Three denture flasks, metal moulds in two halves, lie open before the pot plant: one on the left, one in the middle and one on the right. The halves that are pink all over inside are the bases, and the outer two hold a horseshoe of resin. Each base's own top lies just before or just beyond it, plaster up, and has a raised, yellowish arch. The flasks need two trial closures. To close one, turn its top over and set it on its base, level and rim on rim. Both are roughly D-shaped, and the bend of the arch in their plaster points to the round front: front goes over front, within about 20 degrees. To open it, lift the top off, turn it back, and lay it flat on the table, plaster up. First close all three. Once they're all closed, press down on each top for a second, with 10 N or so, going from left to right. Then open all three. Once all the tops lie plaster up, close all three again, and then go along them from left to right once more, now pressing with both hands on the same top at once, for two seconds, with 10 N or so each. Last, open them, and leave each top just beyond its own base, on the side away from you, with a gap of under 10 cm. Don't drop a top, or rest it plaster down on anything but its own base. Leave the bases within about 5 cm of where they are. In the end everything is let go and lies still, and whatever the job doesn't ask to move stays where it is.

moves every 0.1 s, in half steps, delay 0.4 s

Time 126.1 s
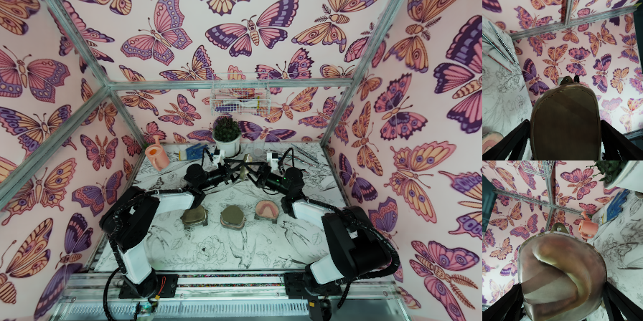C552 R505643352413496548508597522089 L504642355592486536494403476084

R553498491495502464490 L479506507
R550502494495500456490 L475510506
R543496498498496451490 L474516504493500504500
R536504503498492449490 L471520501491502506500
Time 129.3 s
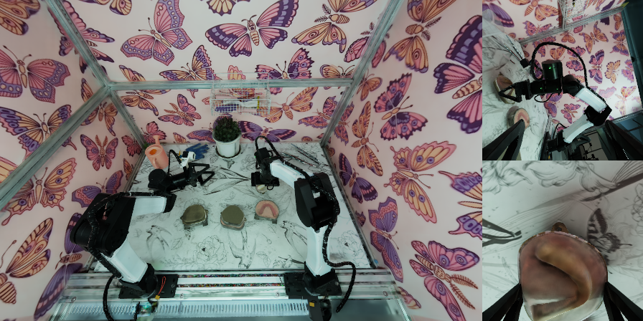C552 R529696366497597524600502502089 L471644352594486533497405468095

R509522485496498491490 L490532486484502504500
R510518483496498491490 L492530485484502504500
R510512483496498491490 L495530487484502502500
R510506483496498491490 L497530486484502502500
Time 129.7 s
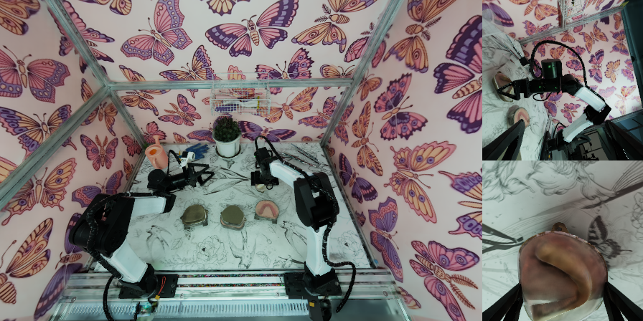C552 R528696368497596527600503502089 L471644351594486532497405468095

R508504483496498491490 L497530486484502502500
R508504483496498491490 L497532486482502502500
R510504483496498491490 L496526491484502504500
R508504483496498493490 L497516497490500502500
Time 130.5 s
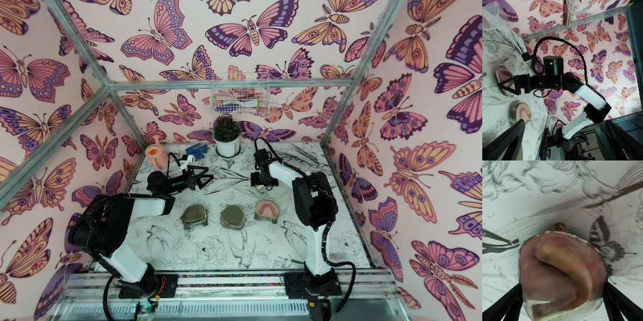C552 R529699367499596527600501502089 L470647350594489532498404474095

R500498494
R501498496
R501498496
R501498496
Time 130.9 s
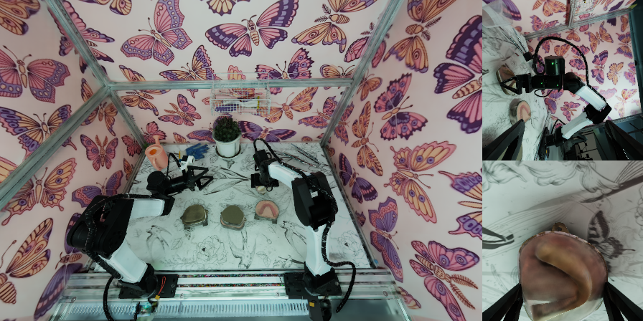C552 R529699367501597526600498503089 L469648350594490533498403476095

R501498496
hold
hold
hold
R498498500500500502514
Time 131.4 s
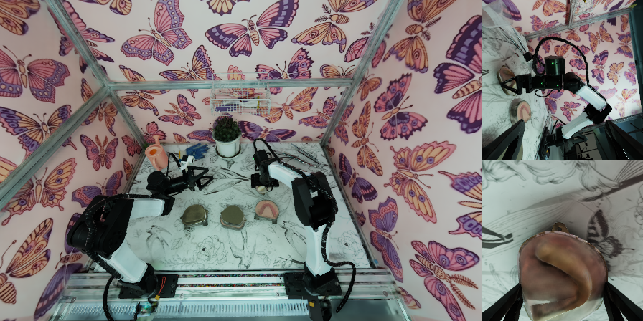C552 R529699366501597525600498503089 L469648350594490533498403475095

R498496500500500502508
R498492500500500502507
R497488505
R496468507
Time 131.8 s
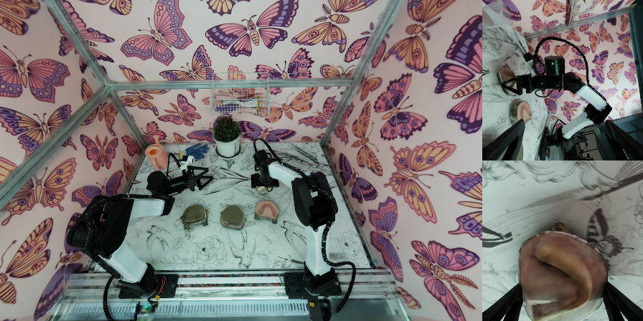C552 R530699366501597525600498503089 L469648350594490533498403475095

R496450509507500502500
R493430506507490502500
R492422500507478502500
R483428484504464501500
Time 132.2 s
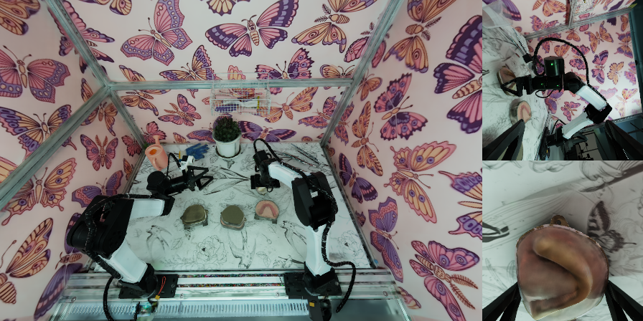C552 R530699364502598522600498503095 L469648350594490533498403475095

R477440467502454500500
R467454452500448500500
R459462442500444500500
R454474431498444499500
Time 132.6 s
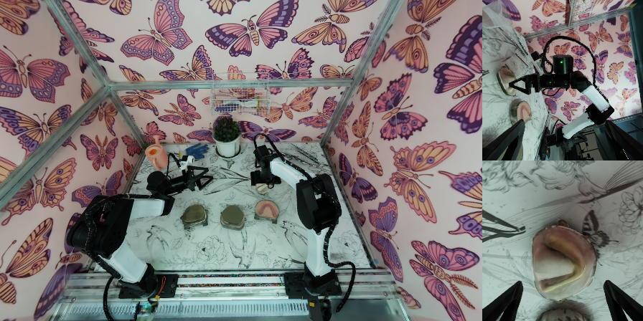C552 R529689365500597525600498508095 L469648350594490532498403475095

R456484424498444499500
R456490424498444499500
R456492424498444499500
R454492425500444500500
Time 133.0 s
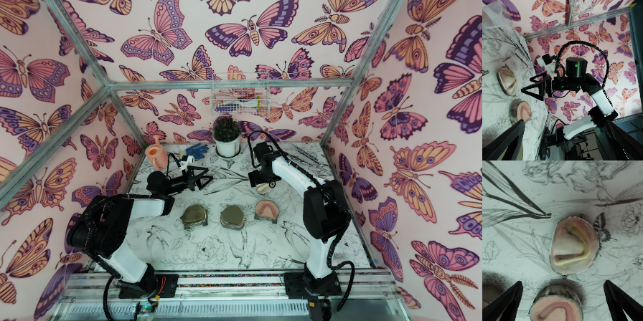C552 R525680359493597525595499530095 L469648350594490532498403475095

R452496425500444500500
R454500423498444500500
R454504425498444500500
R454510425498444500500
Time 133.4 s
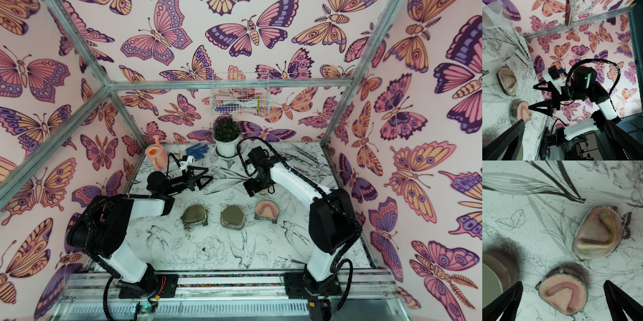C552 R518676348488597522584498554095 L469648350594490532498403475095

R456512424498444500500
R458516430500446500500
R464520439500450500500
R471520452500460502500
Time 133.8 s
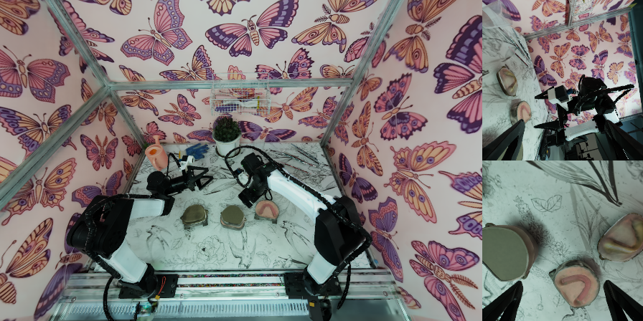C552 R511675336483597518567499574095 L469648350594490532498403475095

R475522465500466502500
R477522473501470504500
R478524479501472504500
R481524480501474504500
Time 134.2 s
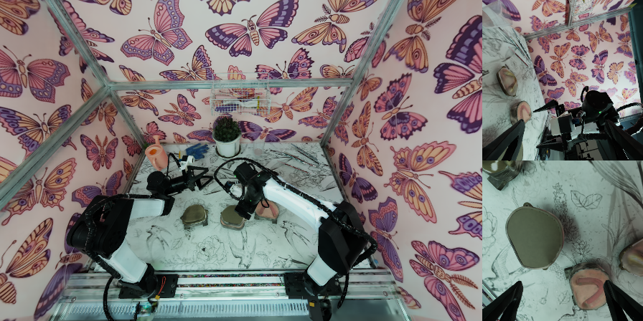C552 R506676326480597512546499589095 L469648350594490532498403475095

R482522484501478504500
R483522488501478504500
R485526489501478504500
R487530491499478504500
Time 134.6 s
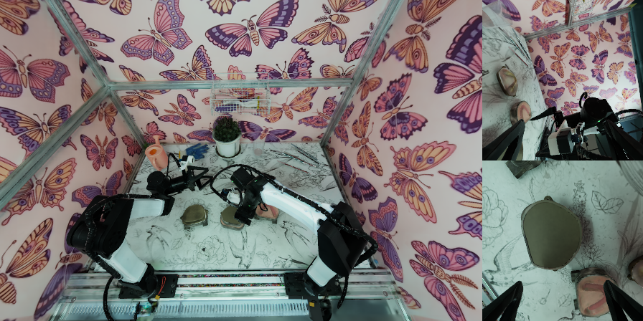C552 R504678322479597508534499594095 L469648350594490532498403475095

R489528490499484504500
R488522495499488502500
R489518497499492502500
R491516496499494502500
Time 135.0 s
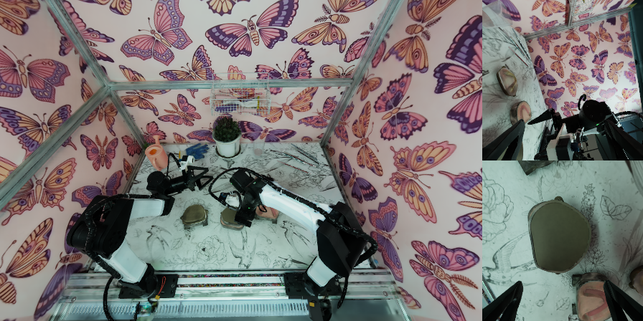C552 R503680320478597507526499597095 L469648350594490532498403475095

R491516496499494502500
R491516496
R493516496
R495516495
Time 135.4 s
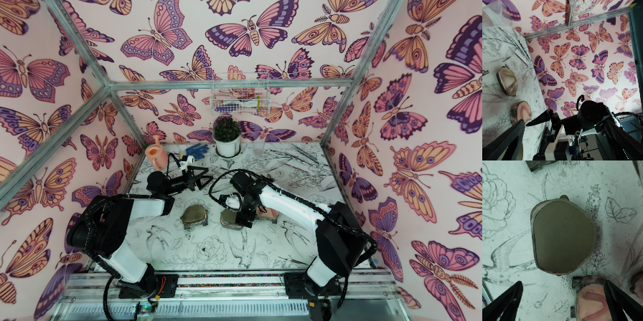C552 R503681320477597507522499598095 L469648350594490532498403475095

R497512497
R500510498
R500504500
hold
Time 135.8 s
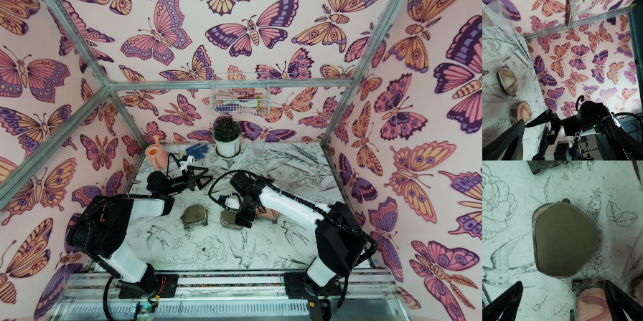C552 R501682320475597506520498598095 L469648350594490532498403475095

hold
hold
hold
R496508501
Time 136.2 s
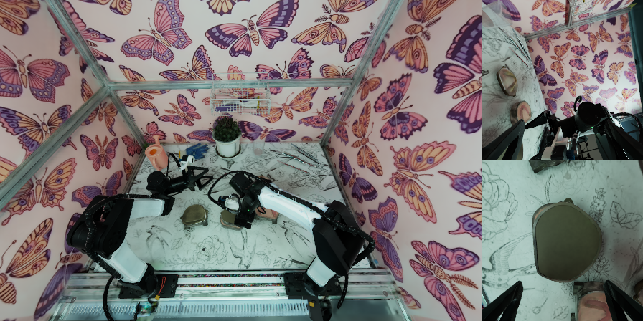C552 R501683319476597505519499598095 L469648350594490532498403475095

R490518502
R488526503
R490530502
R487528507
R484526510
R473516517
R468506518
R473496517
